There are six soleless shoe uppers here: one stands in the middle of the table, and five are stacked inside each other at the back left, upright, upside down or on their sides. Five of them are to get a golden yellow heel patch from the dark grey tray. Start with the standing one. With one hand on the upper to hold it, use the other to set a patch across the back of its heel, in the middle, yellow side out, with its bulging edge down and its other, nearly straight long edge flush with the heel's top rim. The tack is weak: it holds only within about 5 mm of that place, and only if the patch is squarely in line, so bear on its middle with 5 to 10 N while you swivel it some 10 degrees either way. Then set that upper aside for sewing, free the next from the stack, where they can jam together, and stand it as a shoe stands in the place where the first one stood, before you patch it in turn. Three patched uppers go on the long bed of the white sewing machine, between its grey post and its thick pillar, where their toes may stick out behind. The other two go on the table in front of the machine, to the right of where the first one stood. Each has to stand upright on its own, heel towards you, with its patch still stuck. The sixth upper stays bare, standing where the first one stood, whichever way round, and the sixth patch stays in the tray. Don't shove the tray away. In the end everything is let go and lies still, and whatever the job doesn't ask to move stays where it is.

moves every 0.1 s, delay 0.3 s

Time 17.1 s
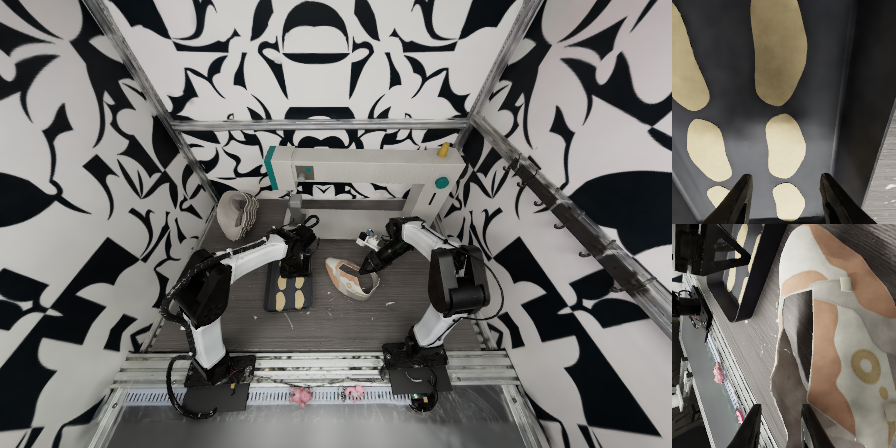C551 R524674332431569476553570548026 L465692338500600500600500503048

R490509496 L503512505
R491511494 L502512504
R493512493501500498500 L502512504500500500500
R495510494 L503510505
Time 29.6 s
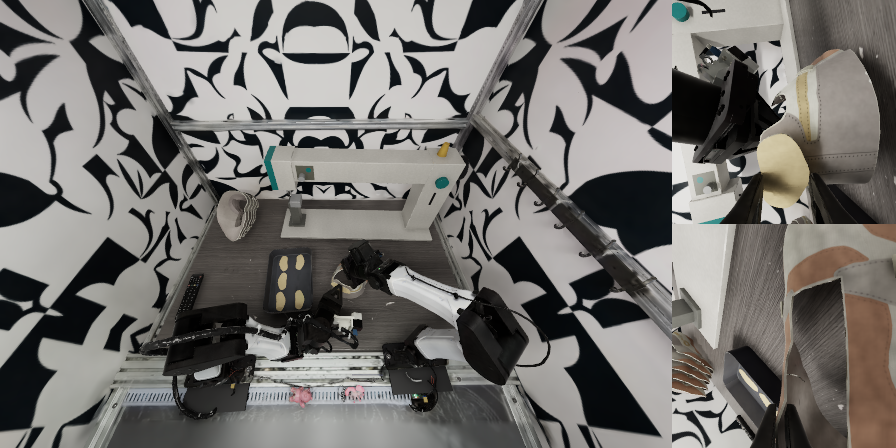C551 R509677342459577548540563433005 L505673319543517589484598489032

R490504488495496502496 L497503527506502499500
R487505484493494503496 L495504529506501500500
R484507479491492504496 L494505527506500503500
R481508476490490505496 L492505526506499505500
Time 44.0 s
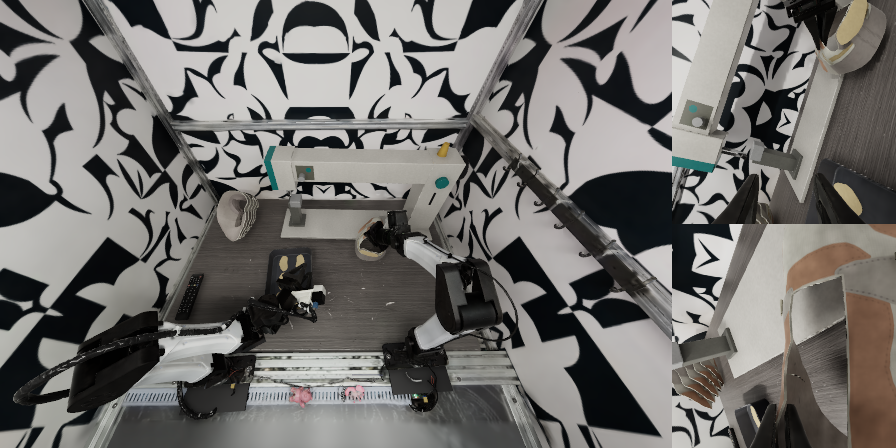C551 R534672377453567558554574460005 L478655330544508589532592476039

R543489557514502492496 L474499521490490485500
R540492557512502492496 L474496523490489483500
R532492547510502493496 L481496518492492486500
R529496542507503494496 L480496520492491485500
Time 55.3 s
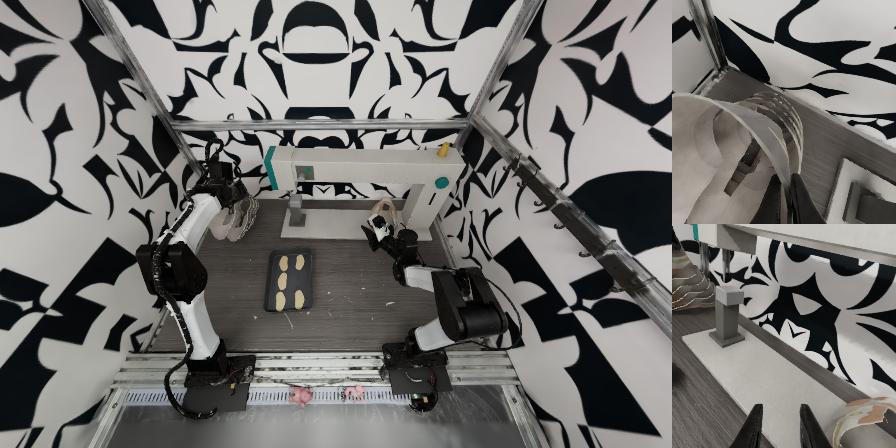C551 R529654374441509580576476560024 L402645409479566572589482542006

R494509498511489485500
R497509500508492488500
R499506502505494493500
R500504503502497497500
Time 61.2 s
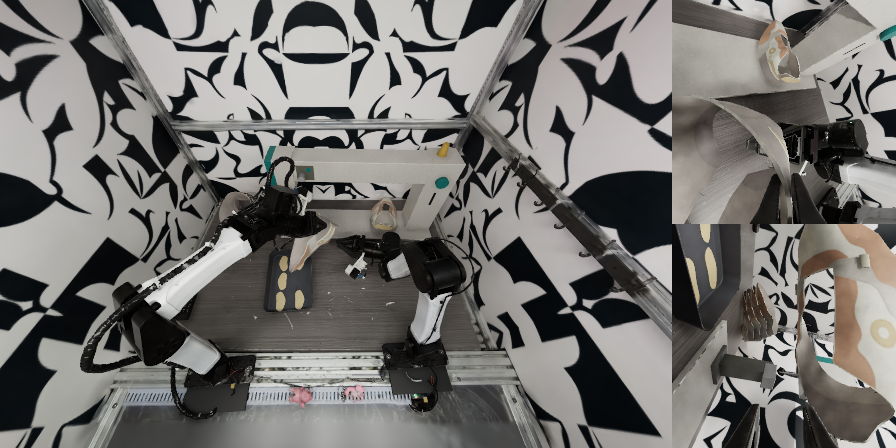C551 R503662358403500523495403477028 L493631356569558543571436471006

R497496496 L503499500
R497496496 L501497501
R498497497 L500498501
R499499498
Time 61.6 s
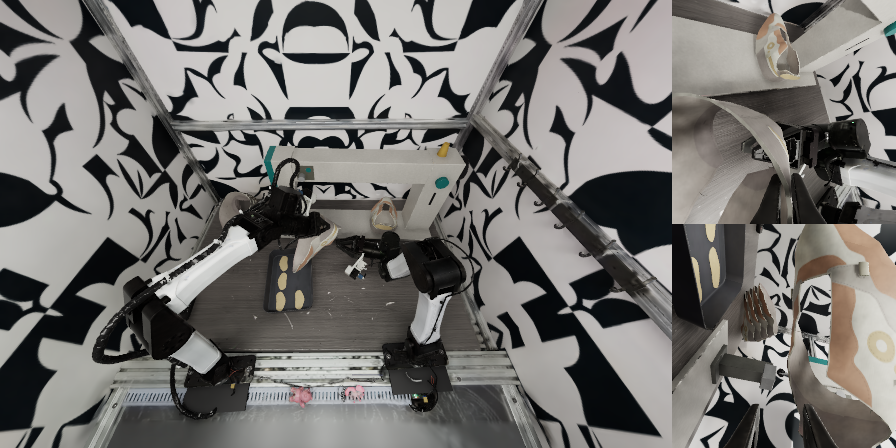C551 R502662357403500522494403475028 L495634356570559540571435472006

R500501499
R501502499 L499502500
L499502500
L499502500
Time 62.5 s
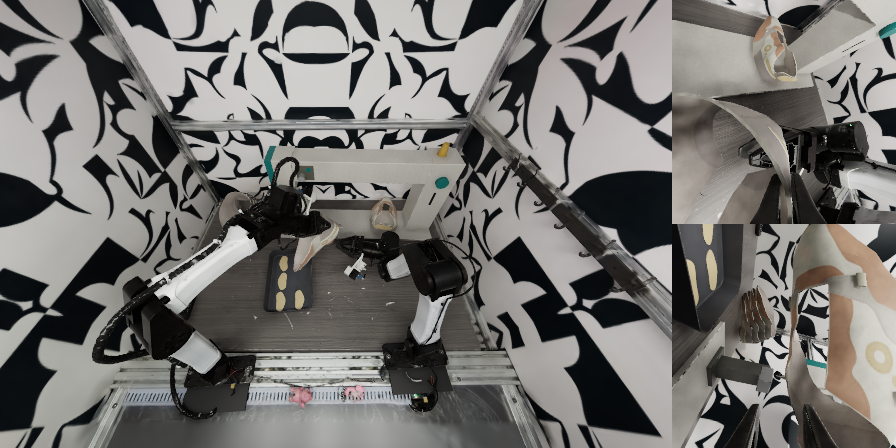C551 R501661356402500522494404474028 L496633356571558541570435471006

R491499505498501500495
R482497509496502500495
R483497510497502500500
R482495513498502501500
R485496514498503501500
R483497513498502501500
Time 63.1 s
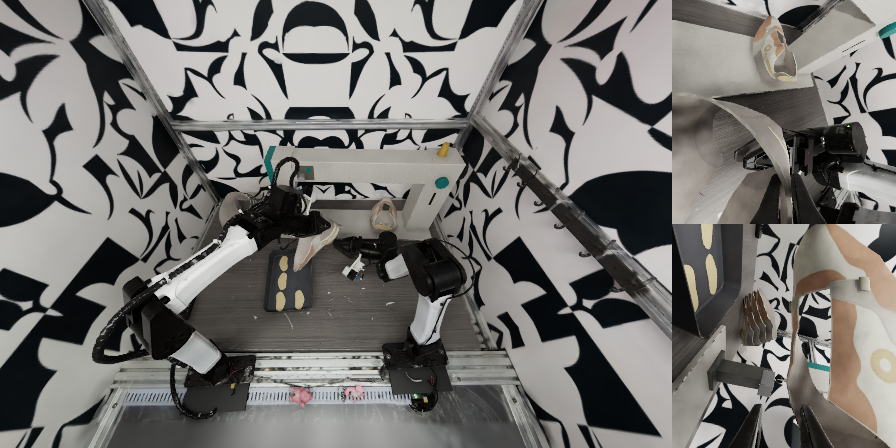C551 R499661356402501521494403476025 L496633356571558541570435471006

R484501511497502500500
R487504511496502500500
R488505510497501500500
R487504509 L501501498
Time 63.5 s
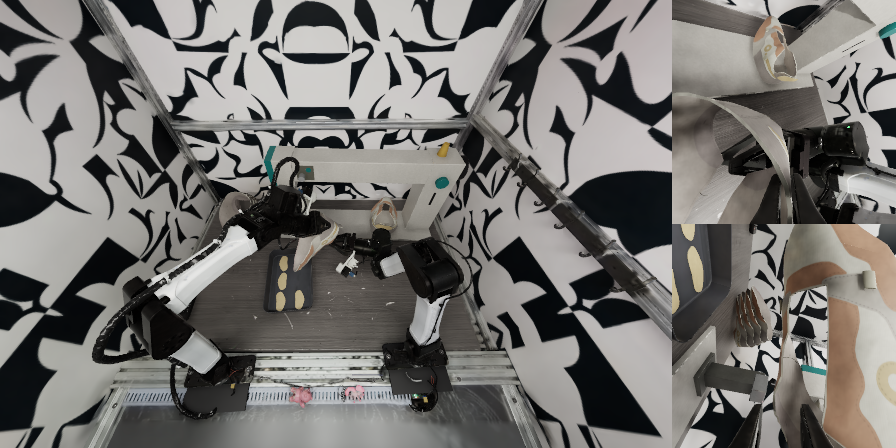C551 R494659358402500521495404474024 L496633357571558541570435471006

R486503508 L501501498
R488503507 L502501497
R489501506 L503500497
R490500504 L503500496
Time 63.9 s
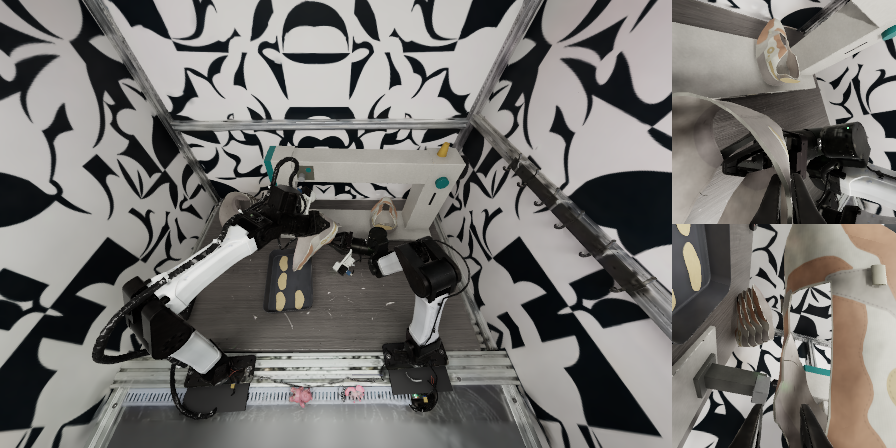C551 R491659359403501522494403476024 L495633357570558542571436471006

R491500504500499501495 L503500497
R492500504500499501495 L503500497
R493500504 L502500498
R494501505
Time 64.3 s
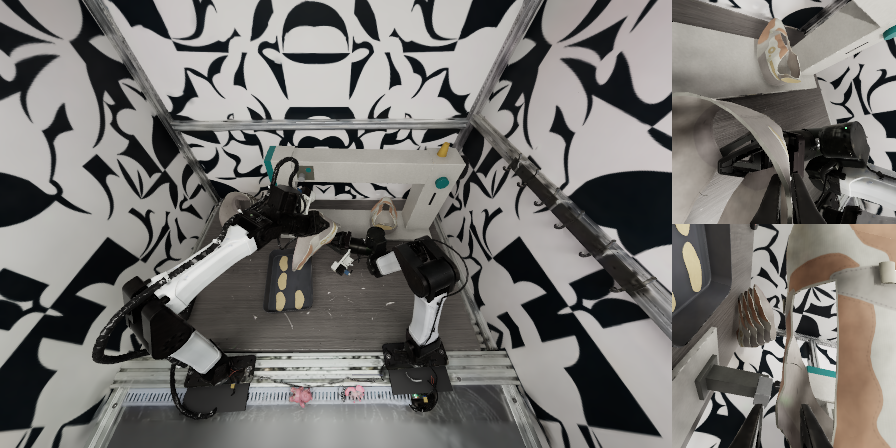C551 R490660360403501523493403477023 L495633357570558542571436471006

R495501505500499501481
R496501504500499501481
R499501503500500501494 L499501502
hold
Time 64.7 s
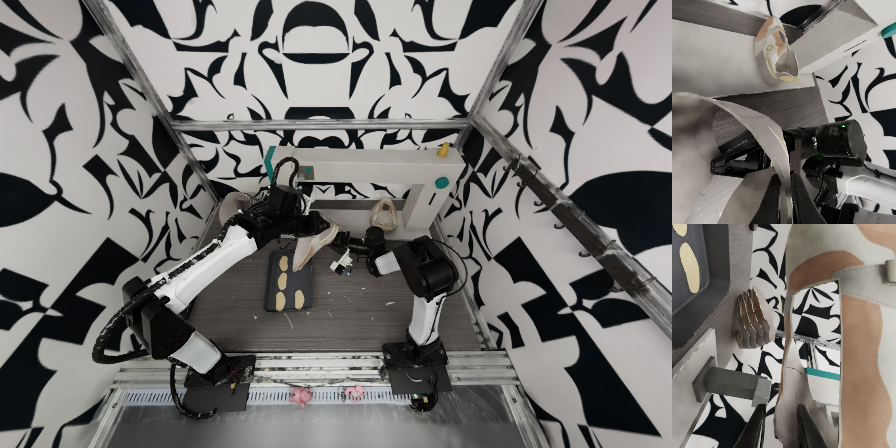C551 R489659360402501522494403477013 L495633356571558540570435471006

hold
hold
hold
hold
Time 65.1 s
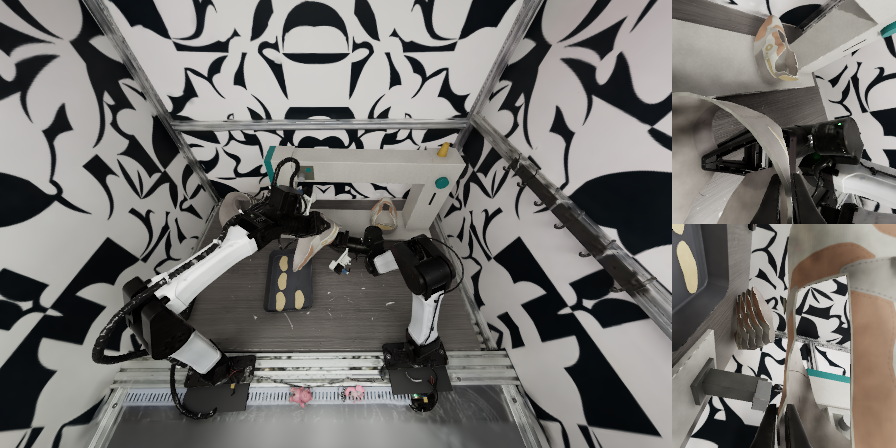C551 R488660361402500521495403477005 L496633356570558541570435471006

L500500500500500500519
L500500501500500500519
L499500501500500500514
L497501502
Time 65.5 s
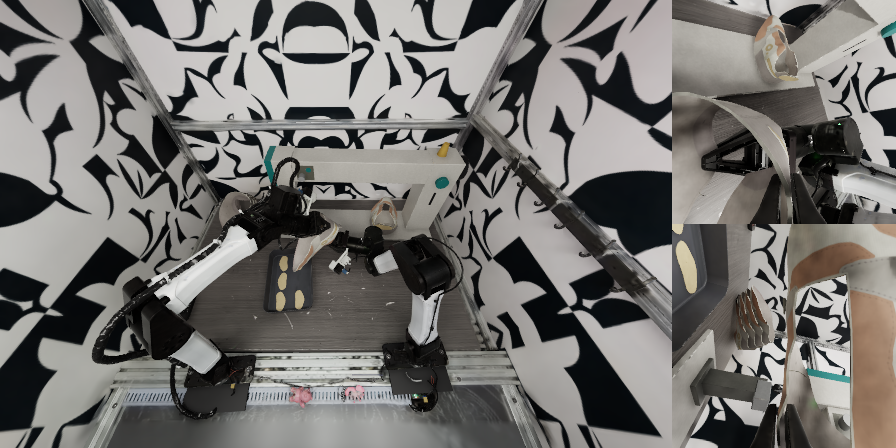C551 R488660361402500521495403477005 L496633356571558541570435471008

L497501503
L497501503
L497502502
L497503501499499501500
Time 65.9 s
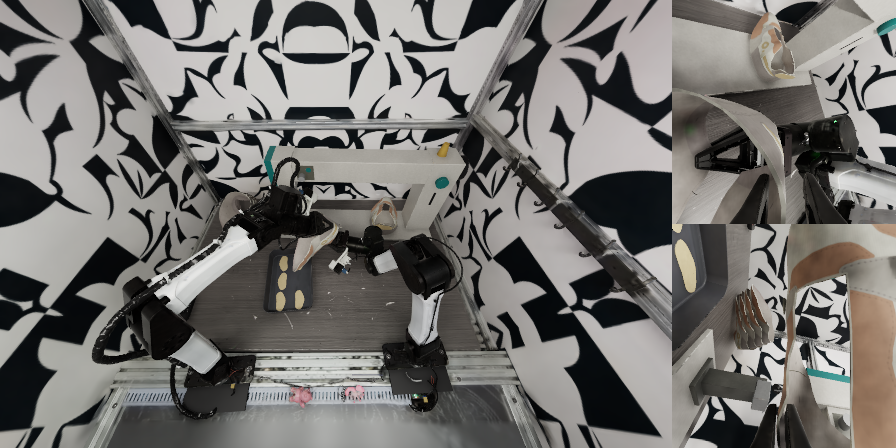C551 R488660361402500521495403477005 L496633356572558539569434471024

L489498495
L482492489498499502500
R501499499 L475484485499499502500
R501498498501499500496 L470473482501500500500
R508503502500500500496 L476472485503500499500
R514509507499501501496 L485479488503501499500
R514510505491504503496 L494490491
R512511503482506504496 L496496493
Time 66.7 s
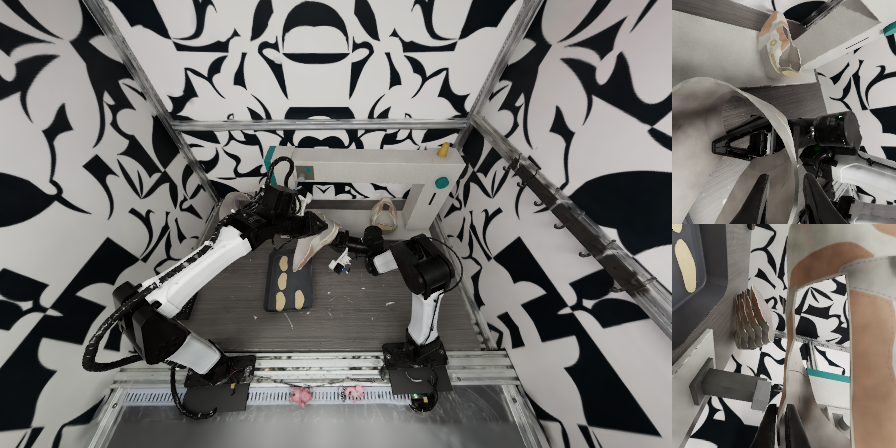C551 R488660361402500521495403477005 L491631354570559540571434473024

R508507496476507505496 L496496493
R506504496474508506496 L496496494
R506500495473509507496 L496495494
R504494494474509508496 L496495494
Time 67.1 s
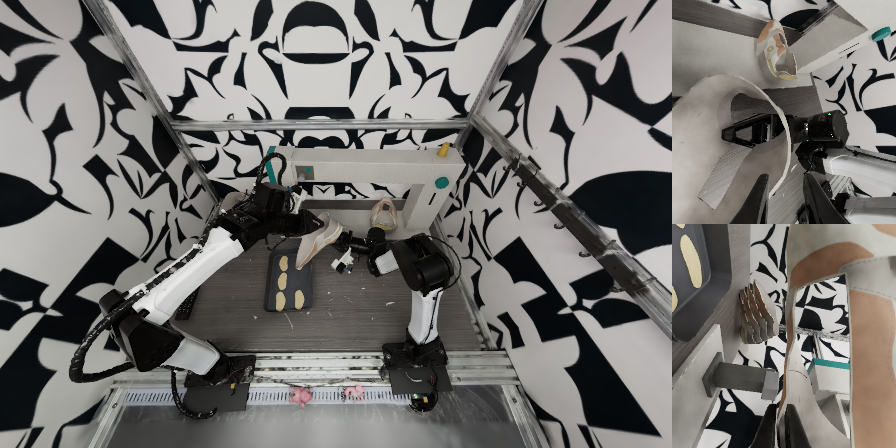C551 R492662363403500526496401485005 L489628353571558541570434472024

R503491493474509508496 L497495495
R502493493474509508496 L497494496
R503497493472509507496 L498493497
R504501493471509507496 L498494499
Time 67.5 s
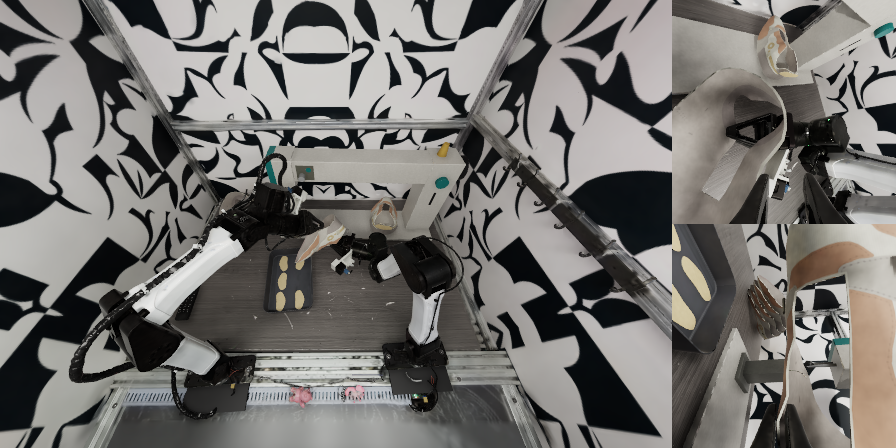C551 R494665362406502534502401512005 L489628352570559540570435472024

R504502492470509507496 L499497500
R504503492470509507496
R504503492471508507496
R504503492471508506496
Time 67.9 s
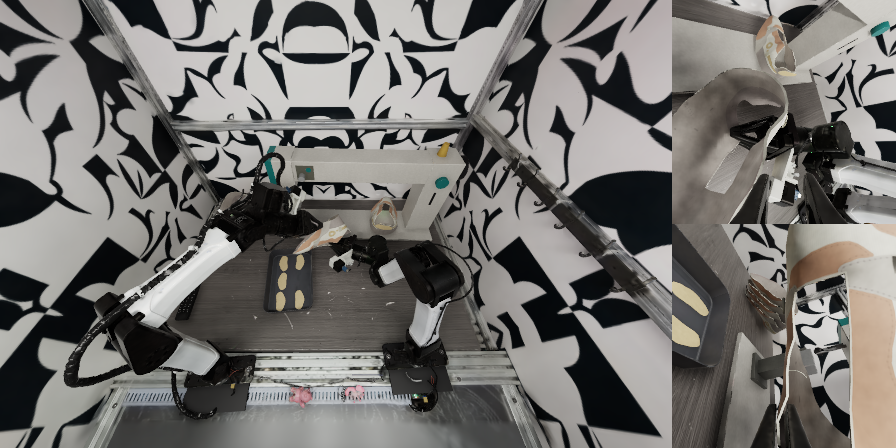C551 R494664360409505542511407535005 L488627351571558540570435471024

R504504491470508506496 L499502500500499501500
R504504489470508506496 L497504500499499502500
R503505489472508506496 L492517493496497507500
R503507490474507505496 L486528485492496512500
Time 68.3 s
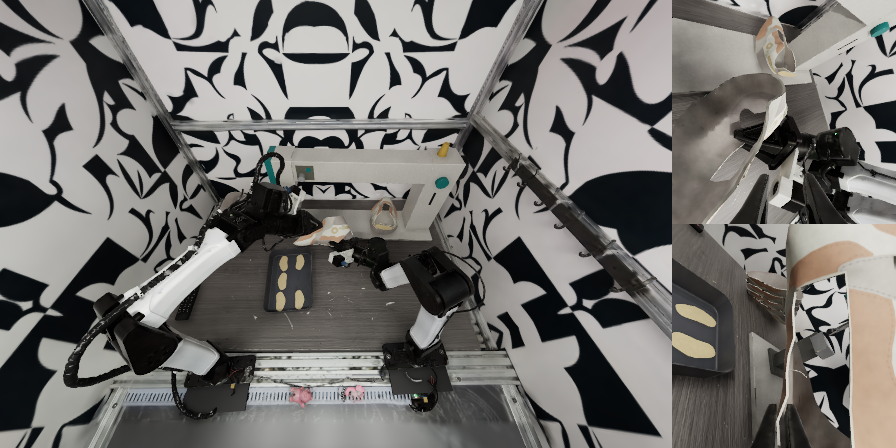C551 R495664358413510548522421557005 L488627351571558540570435471024

R503508491477506504496 L483536481490495514500
R504507491477506504496 L481542477488494517508
R504505489477506504496 L482546474487494520508
R503503489480505504496 L485540477488495518505
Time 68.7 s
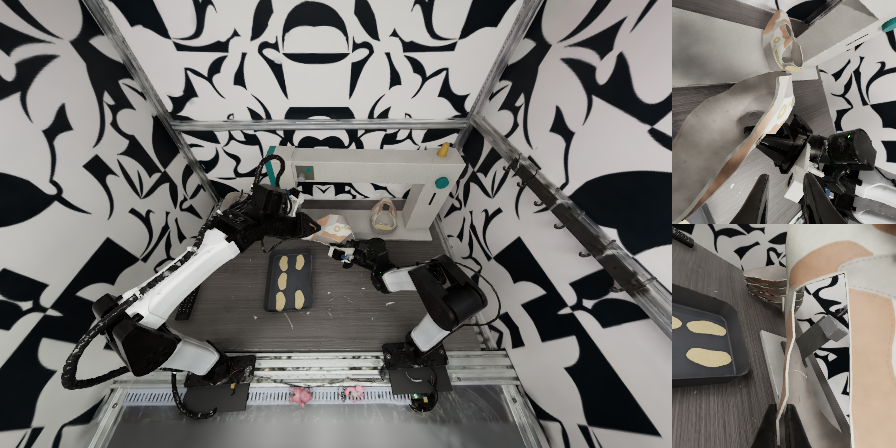C551 R496664356416517551531438572005 L486630350567563539573437475024

R502503488480505504496 L483540476488494518505
R502505488479506505496 L481543476487493518505
R502505489481505504496 L483540478488493517500
R503503490481505505496 L482540476488493517500
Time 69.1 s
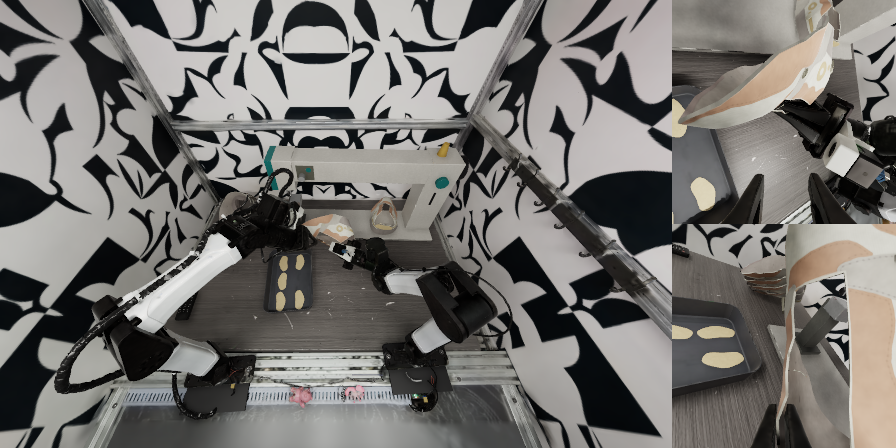C551 R497664355418523553539454580005 L482640343556576534583447483032

R503501490480506505496 L481541476488493518500
R502500491483505505496 L482540478488493517500
R501497491483506505496 L481542476487493518508
R501496492483507506496 L481544476486493519508
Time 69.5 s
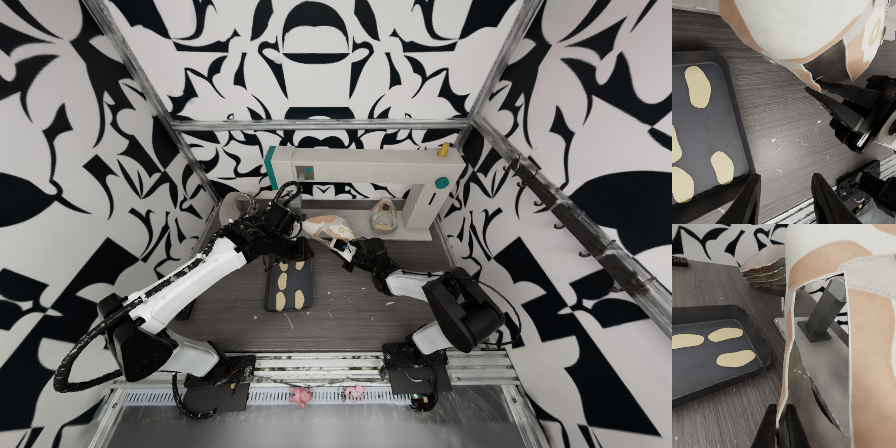C551 R498666353421529553546472584005 L478649337543586528590458490036

R501494493485506506496 L482544477487493518505
R501492495486507507496 L482548476486493519505
R501491495485509508496 L481549474486492520500
R500491495488508507496 L482543478487493519500
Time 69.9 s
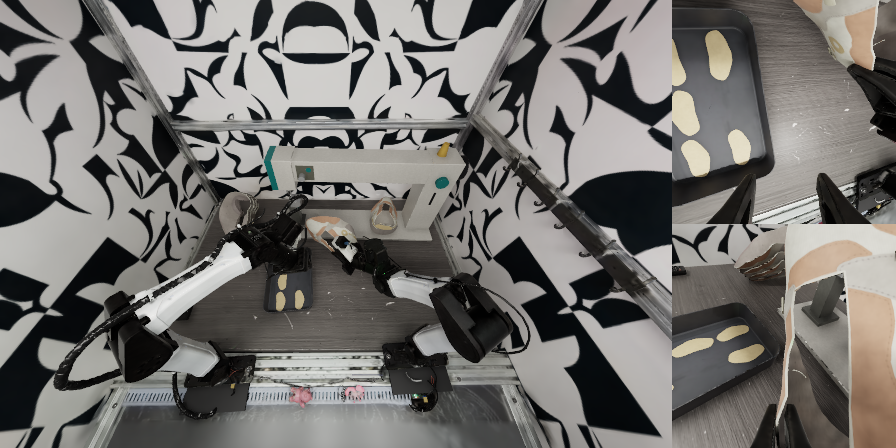C551 R499667351423535553553489584005 L475658330531593520595469497043

R500489495488510508496 L484546479488493518500
R501490496487512509496 L485549480489493517500
R501491497489510508496 L486543483491494515500
R503492497489511508496 L488545486493495513500
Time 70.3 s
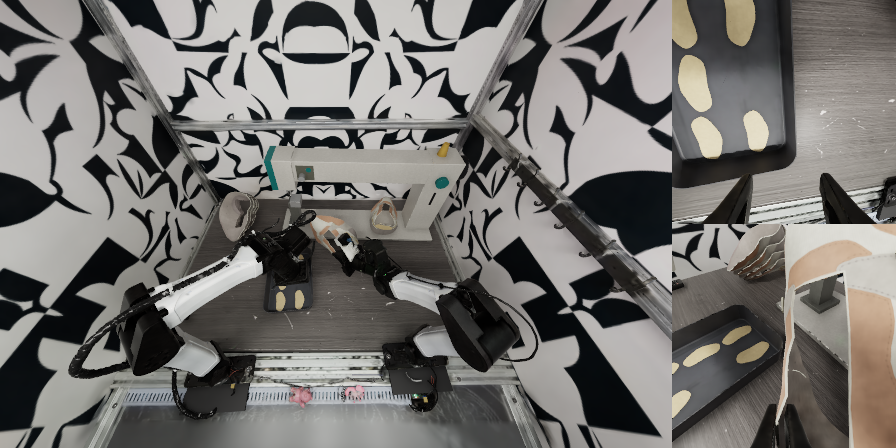C551 R500667350426539555561504579005 L472668324518598511598482503048

R504493496489512508496 L489546490495496510500
R503493495490511507496 L489546491495496510500
R504494493489514508496 L490535493496497508500
R505498492487517509496 L494521496498498507500
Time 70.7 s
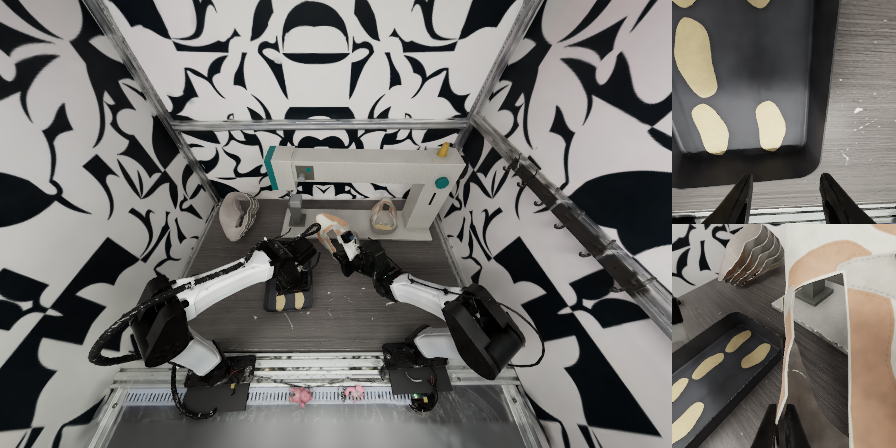C551 R500666349430541558568518571005 L469679320509600504599491507048

R506499491485519510496 L494512497499498505500
R509502491483520510496 L494510496499498506500
R511503491483521510496 L492510495498498506500
R511504491482522510496 L492511494498498507500
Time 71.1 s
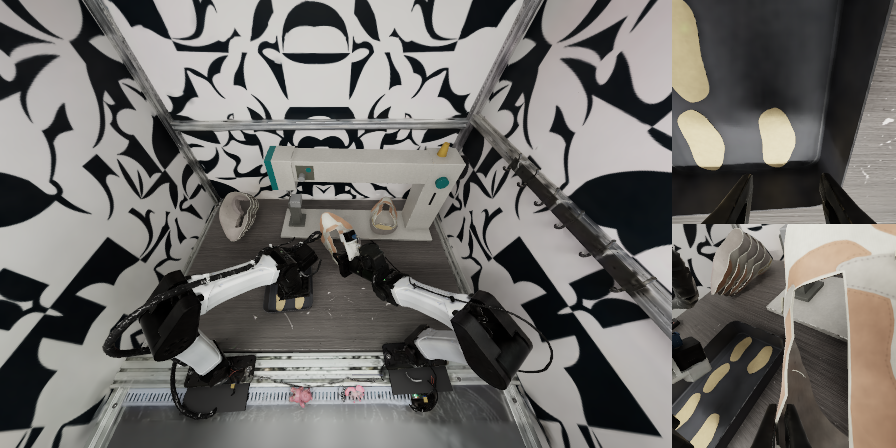C551 R500664347434542563575531558005 L469687319506600501599494509048

R510503490483522510496 L492510494498498506500
R510502491483522510496 L493508495498499505500
R510499492483522511496 L494504497499499503500
R509495494484522511496 L496501498
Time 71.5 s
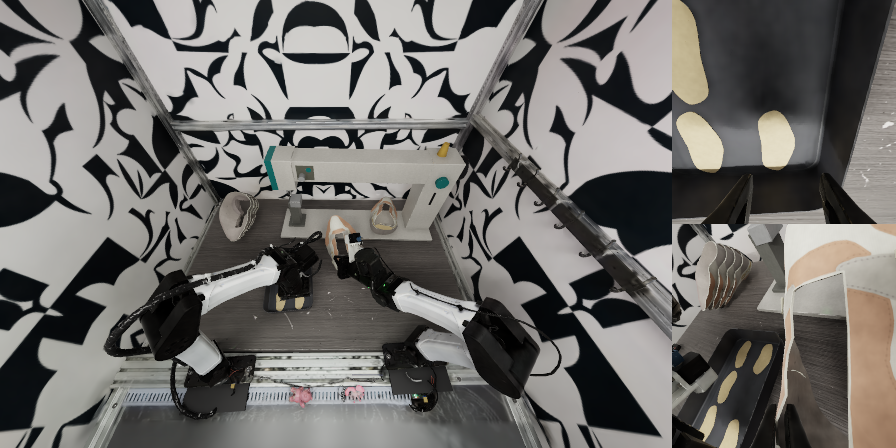C551 R501665344442547567581546537005 L468688319505600502599495510048

R507492495485522512496 L498500498
R507491494485522511496 L499500498
R508493493485522511496
R509494492485522511496
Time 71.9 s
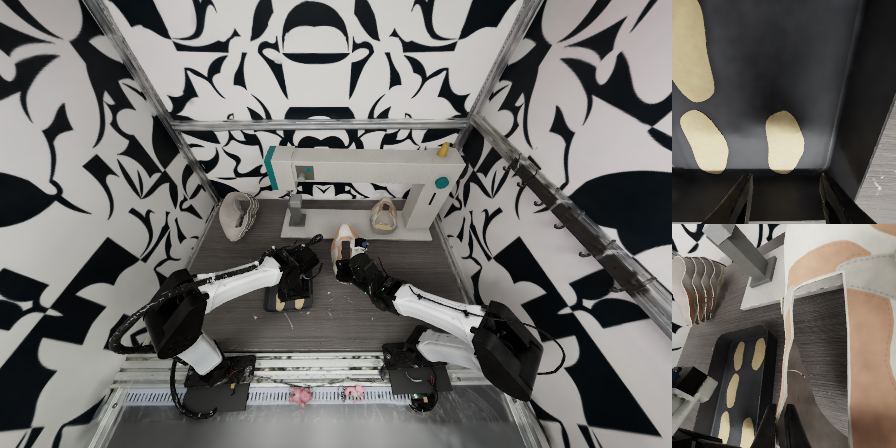C551 R503668341452555568581558511005 L467690318501600501599499511048

R509494492484522511496
R509494492484522511496
R506492493485522512496
R504492493486522512496
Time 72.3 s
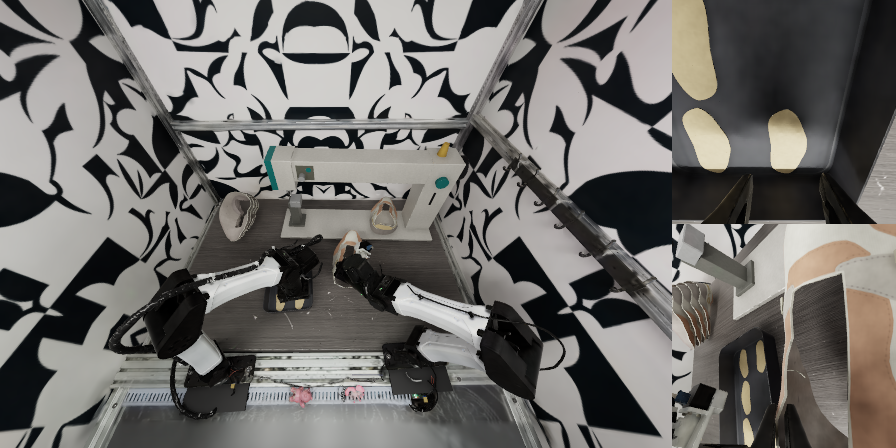C551 R504667338459561568574566485005 L467690318501600501599499511048

R502500496489518511496
R500509499492515511496
R501521500495510506496
R501525500497506504496
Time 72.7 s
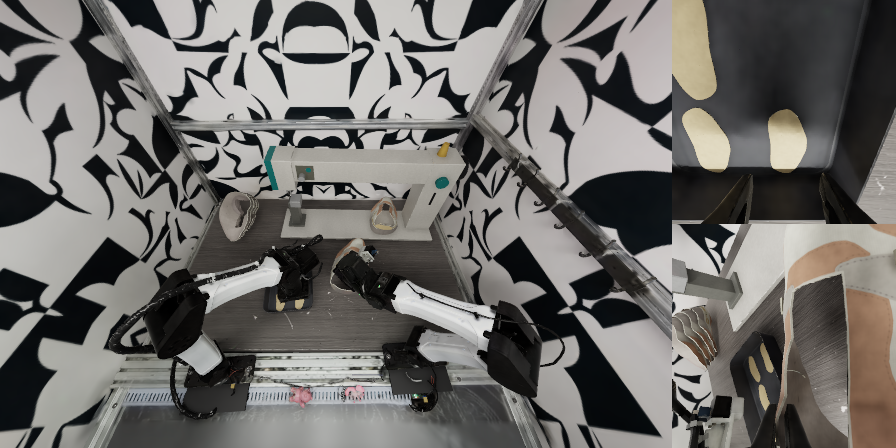C551 R504665336464565567559571462005 L467690318501600501599499511048

R501524500499503501496
R501518500
R500512501
R501510501502500500496
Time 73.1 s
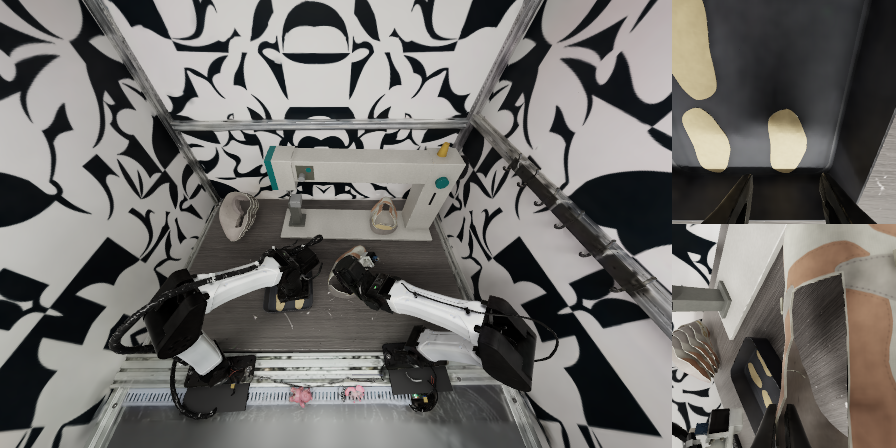C551 R504671336466568565550572451005 L467690318501600501599499511048

R501507501
R502507500
R503508499501500498496
R504511498500500497496
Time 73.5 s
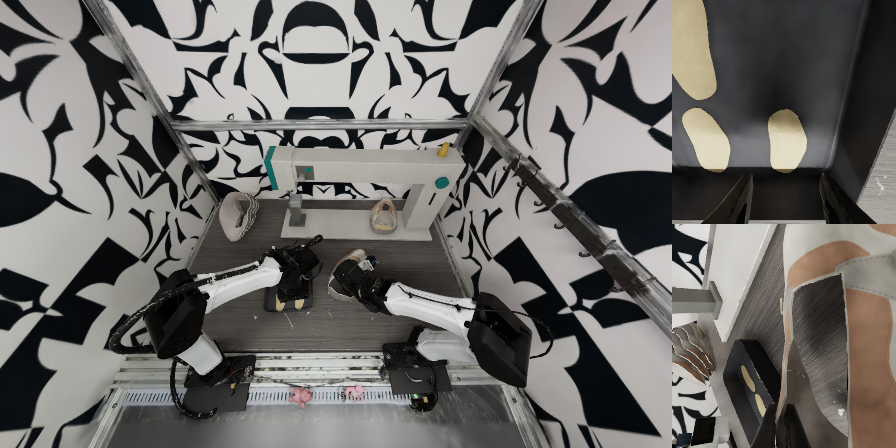C551 R504675336466568565549572451005 L467690318501600501599499511048

R504512498500500496496
R504510498500500497496
R504507499
R503504499
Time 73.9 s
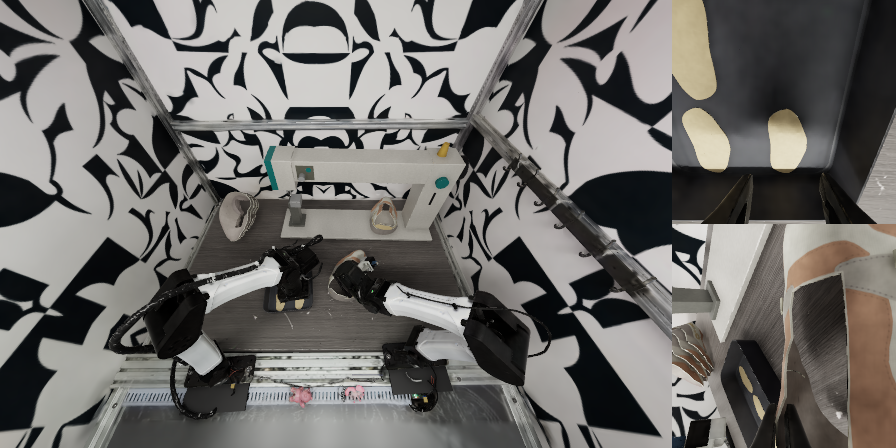C551 R504677336466568565549572451005 L467690318501600501599499511048

R503504499
R503504499
R503504499
R503503499
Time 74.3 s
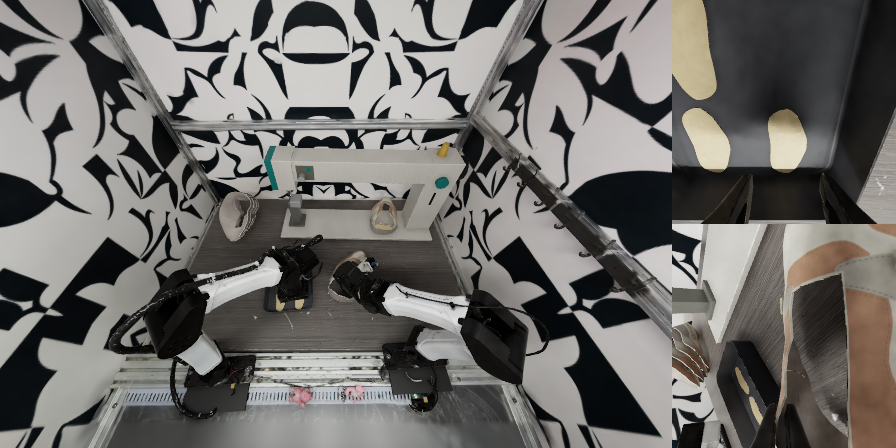C551 R505678336467568565549571450005 L467690318501600501599499511048

R502502500
hold
hold
hold
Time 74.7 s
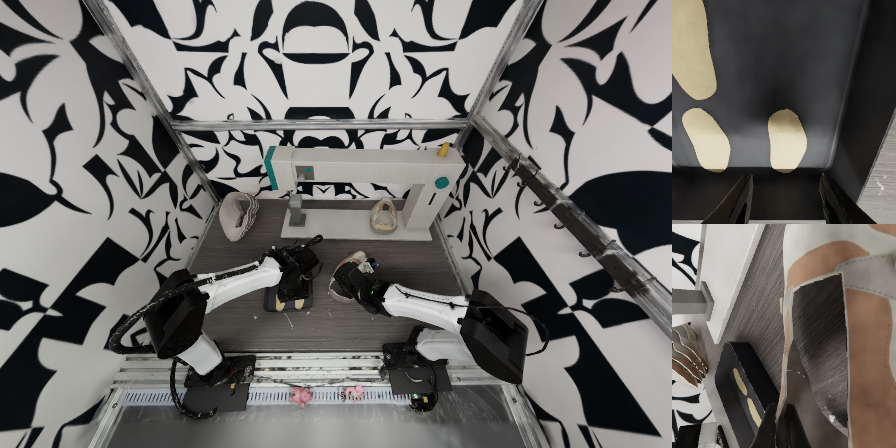C551 R505679336467569565550571450005 L467690318501600501599499511048

hold
R499501500500500500514 L502508504
R499503500500500501510 L505517507501500498500
R500503500500500501508 L504522506
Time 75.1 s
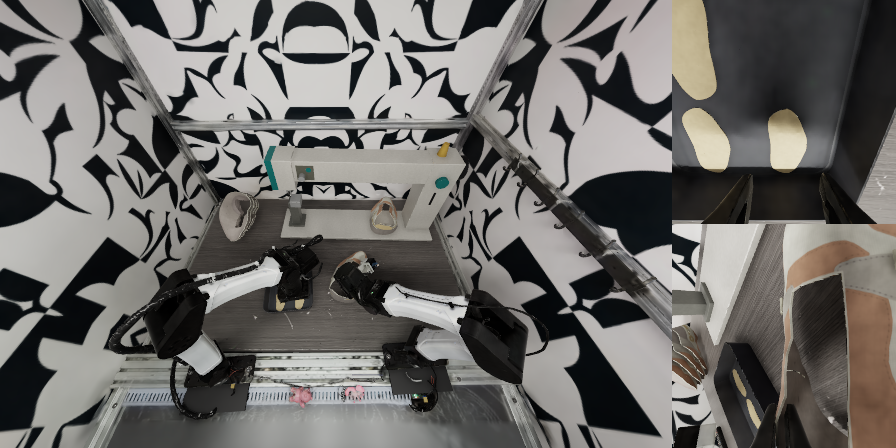C551 R505679336468568565550571450005 L467690318501600501599499511048

R501503500 L502525504
R501502500 L502522504
L503520505501500499500
R501502499 L502517504
